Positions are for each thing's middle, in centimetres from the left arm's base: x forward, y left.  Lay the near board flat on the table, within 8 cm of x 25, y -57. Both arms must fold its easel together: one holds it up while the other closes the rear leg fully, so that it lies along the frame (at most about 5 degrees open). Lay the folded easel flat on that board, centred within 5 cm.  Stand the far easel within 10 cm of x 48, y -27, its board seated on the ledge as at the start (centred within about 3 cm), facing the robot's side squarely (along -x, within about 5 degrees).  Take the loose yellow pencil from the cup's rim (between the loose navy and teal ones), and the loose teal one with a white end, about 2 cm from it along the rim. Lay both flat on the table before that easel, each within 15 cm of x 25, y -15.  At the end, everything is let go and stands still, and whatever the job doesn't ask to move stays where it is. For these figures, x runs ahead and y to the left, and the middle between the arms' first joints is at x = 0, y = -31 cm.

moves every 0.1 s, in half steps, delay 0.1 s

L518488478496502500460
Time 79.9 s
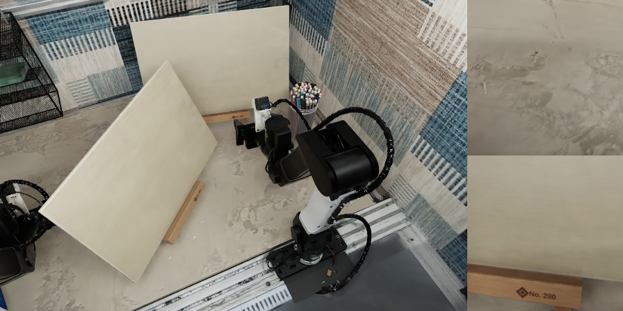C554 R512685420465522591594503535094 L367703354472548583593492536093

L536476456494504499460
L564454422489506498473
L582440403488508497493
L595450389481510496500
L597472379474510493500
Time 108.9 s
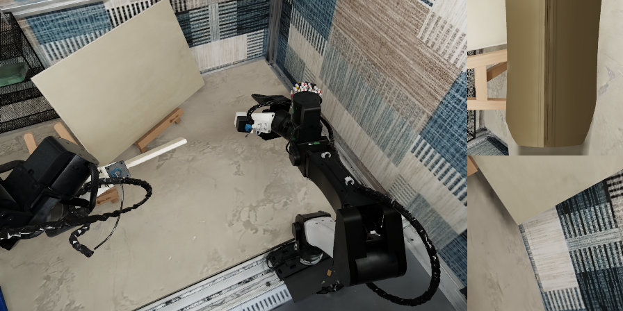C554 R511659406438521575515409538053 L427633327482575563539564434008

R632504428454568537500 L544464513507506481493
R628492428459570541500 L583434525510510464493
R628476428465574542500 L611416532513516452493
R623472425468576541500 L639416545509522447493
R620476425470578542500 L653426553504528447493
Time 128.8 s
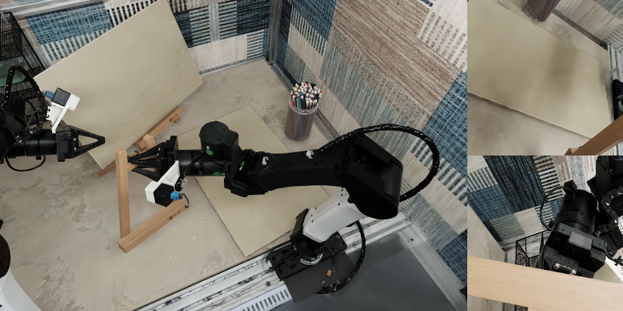C554 R446645349400496496502404529018 L426654371586536535550449430000

R522426476518492532490 L505470503510504495500
R520428479516492531490 L503472502509504494500
R521430480517494529490 L503474502507502492500
R520430482516494528490 L504478500504502493500
R517440487513496524490 L503490499
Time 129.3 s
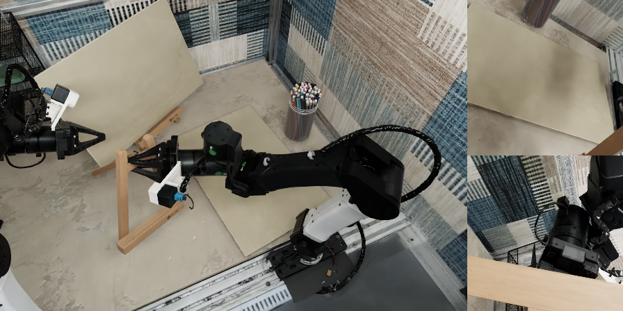C554 R447643347401493492505404528018 L426651372587535535549452427000

R511454493511498521490 L501494498
R504474498506500513490
R502486501503502507490
R499496502
R498502503
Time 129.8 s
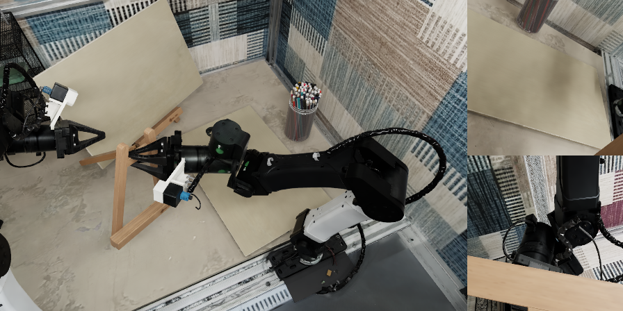C554 R449635345402482489515404522018 L426650372588532535547452426000

R500502504
R499504506
R500504504
R498504503
hold
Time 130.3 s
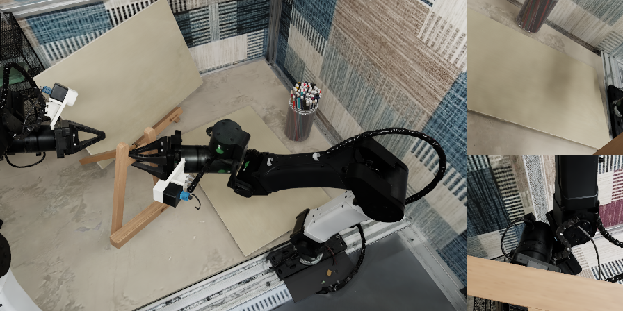C554 R449635345402482489515404522018 L426650372588532535547451426000

hold
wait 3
L504514493
L507528485
L513552471
L519558460
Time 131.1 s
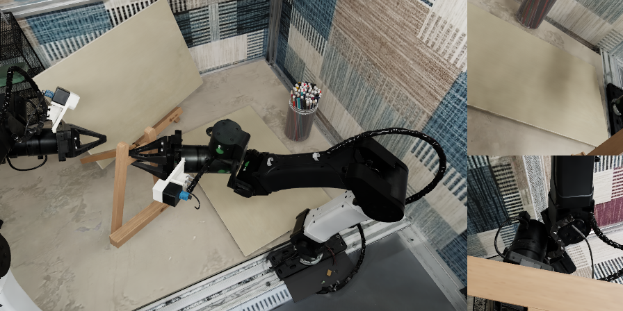C554 R449635345402482490516404522018 L427654370588532534547448428000

L528552454510500503500
L537544455513500506500
L543540456515500507500
L548538456515500507500
L550532460513498506500
